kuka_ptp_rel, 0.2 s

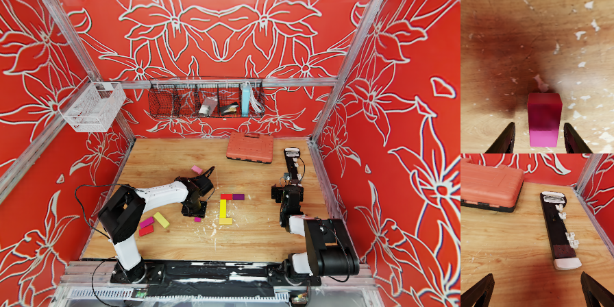R joints 3 81 17 37 12 -3, 353 -324 86, 88 -16 -44, -11 -98 15, 93. L joints -42 106 65 -49 -1 -35, 235 99 23, -1 1 -100, -10 -99 -1, 49. Camera -121 -82 899, 64 3 -77, 1 -100 -2

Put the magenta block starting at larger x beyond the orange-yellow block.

R: GRIP(92.7)
L: PTP_REL {A1 -0.05, A2 -0.04, A3 -0.42, A4 0.30, A5 0.00, A6 -0.05}
L: GRIP(50.6)
